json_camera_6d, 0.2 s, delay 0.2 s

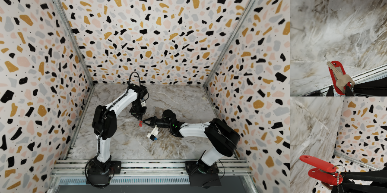R -5 171 815, -93 -1 36, -31 -47 -83, 2. L -34 151 821, 14 80 59, 95 6 -32, 15. Camera 874, 3 -64 -76
{"right": {"position": [-0.005, 0.171, 0.815], "rotation": [-0.177, 0.882, -0.438, -0.311, -0.472, -0.825], "gripper": 0.002}, "left": {"position": [-0.034, 0.151, 0.821], "rotation": [0.289, -0.601, 0.745, 0.947, 0.064, -0.316], "gripper": 0.015}}

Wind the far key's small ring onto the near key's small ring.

{"right": {"position": [-0.006, 0.173, 0.818], "rotation": [-0.168, 0.894, -0.415, -0.311, -0.448, -0.838], "gripper": 0.000}, "left": {"position": [-0.036, 0.158, 0.807], "rotation": [0.299, -0.543, 0.785, 0.943, 0.040, -0.331], "gripper": 0.015}}
